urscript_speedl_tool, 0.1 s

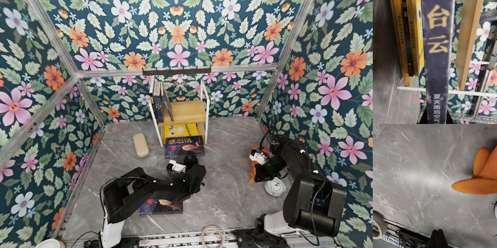R 318 707 324, -30 95 -6, 93 31 19, 0. L 6 677 449, -6 13 99, -3 -99 13, 12. Camera 821, -1 71 70, 100 2 0

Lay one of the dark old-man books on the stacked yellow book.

speedl(in_tool([0.000, 0.000, 0.000, 0.00, 0.00, 0.00]), a=5) # right
rq_move(255) # right
speedl(in_tool([0.000, 0.000, 0.000, 0.01, -0.04, -0.02]), a=5) # left
rq_move(255) # left
